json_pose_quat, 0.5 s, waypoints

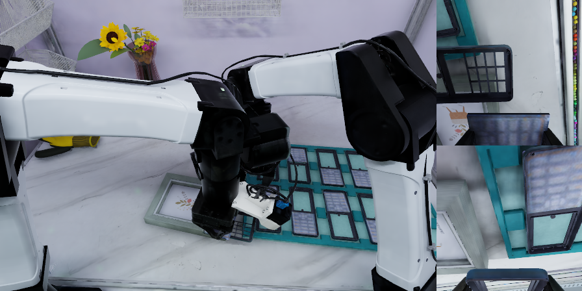R 228 -70 74, -35 4 -94, -21 -98 3, 53. L 129 -14 110, 0 1 -100, -97 25 0, 51. Camera -148 -32 558, 73 5 -68, 5 -100 -2
{"right": {"position": [0.228, -0.070, 0.074], "rotation": [0.002, -0.978, 0.108, 0.178], "gripper": 0.053}, "left": {"position": [0.129, -0.014, 0.110], "rotation": [0.002, -0.612, 0.791, 0.003], "gripper": 0.051}}

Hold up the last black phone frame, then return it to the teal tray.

{"right": {"position": [0.228, -0.044, 0.080], "rotation": [0.017, -0.977, 0.115, 0.177], "gripper": 0.040}, "left": {"position": [0.129, -0.013, 0.110], "rotation": [0.003, -0.613, 0.790, 0.004], "gripper": 0.048}}
